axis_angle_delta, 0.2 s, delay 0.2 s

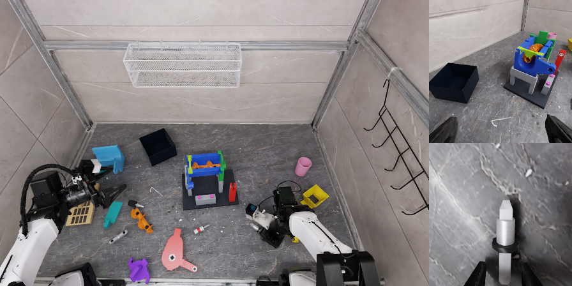R 182 -259 19, 12 21 -97, 81 -59 -3, 36. L 287 247 216, 65 -72 -24, -74 -67 1, 88. Camera -115 -77 873, 65 1 -76, 1 -100 0

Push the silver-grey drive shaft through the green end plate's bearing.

right position: 0.1 -0.1 0.0; rotation: -0.71 -0.68 0.18 0.6; gripper: 3.1
left position: 0.0 0.0 0.0; gripper: 8.8
